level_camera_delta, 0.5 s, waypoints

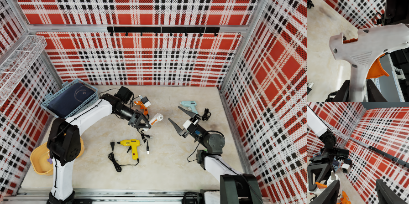R 98 586 414, -77 -32 55, 63 -53 57, 58. L -21 700 431, 86 37 -34, 1 -68 -73, 26. Camera 894, 0 77 64, 100 -1 0

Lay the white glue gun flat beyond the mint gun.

R479500495500492500501 L497449503496497479474
